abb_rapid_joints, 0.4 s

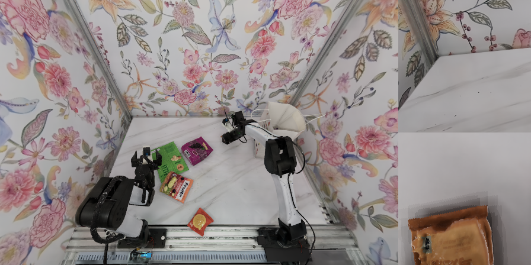R joints 15 139 113 -41 -8 -16, 536 -136 17, 34 24 -91, 54 -84 -2, 83. L joints -5 92 11 76 -20 12, 360 333 132, 96 27 -7, 25 -94 -23, 94. Camera -61 59 799, 64 0 -77, 0 -100 0
T_ROB_R: MoveAbsJ [15.1,139.2,113.2,-40.6,-7.9,-15.7], vmax, fine, tool0;
T_ROB_R: g_MoveTo 82.7;
T_ROB_L: MoveAbsJ [-4.8,91.7,11.1,76.2,-20.4,11.9], vmax, fine, tool0;
T_ROB_L: g_MoveTo 94.0;

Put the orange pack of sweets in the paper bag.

T_ROB_R: MoveAbsJ [14.6,130.3,110.6,-40.5,-9.5,-16.1], vmax, fine, tool0;
T_ROB_R: g_MoveTo 83.2;
